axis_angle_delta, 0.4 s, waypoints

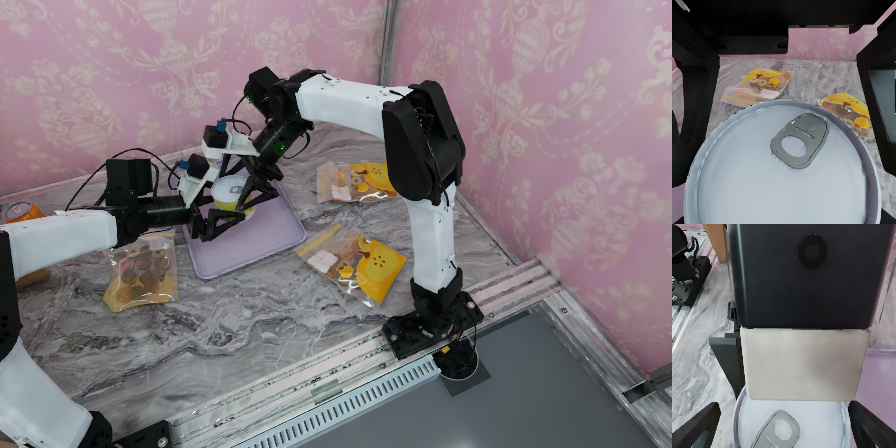R 330 -23 211, -8 78 -63, 100 10 -1, 95. L 332 -8 167, 8 -93 -36, -100 -9 1, 73. Camera -200 -9 712, 58 -25 -78, -40 -92 -1

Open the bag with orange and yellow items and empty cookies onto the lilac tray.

right position: 0.9 -5.4 2.7; rotation: -0.16 0.32 -0.94 5.7; gripper: 5.5
left position: -0.5 3.4 1.2; rotation: -0.23 0.05 0.97 2.2; gripper: 6.0
